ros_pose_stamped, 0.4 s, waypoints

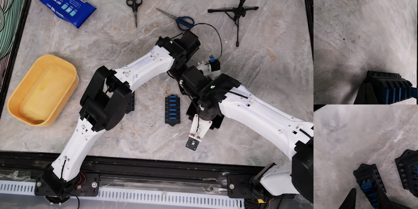R 200 -123 63, 0 2 -100, 43 90 2, 30. L 297 -126 19, -39 -57 -72, -83 -12 55, 0. Camera -2 -5 845, 31 3 -95, 1 -100 -3
right_pose: {position: {x: 0.2004, y: -0.1226, z: 0.0633}, orientation: {x: -0.220, y: -0.976, z: -0.009, w: 0.004}}
right_gripper: {position: 0.0298}
left_pose: {position: {x: 0.2967, y: -0.1265, z: 0.0187}, orientation: {x: 0.749, y: -0.547, z: 0.010, w: 0.375}}
left_gripper: {position: 0.0000}

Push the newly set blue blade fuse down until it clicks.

right_pose: {position: {x: 0.2026, y: -0.1226, z: 0.0619}, orientation: {x: -0.226, y: -0.974, z: -0.011, w: 0.007}}
right_gripper: {position: 0.0039}
left_pose: {position: {x: 0.2934, y: -0.1143, z: -0.0058}, orientation: {x: 0.765, y: -0.544, z: -0.012, w: 0.345}}
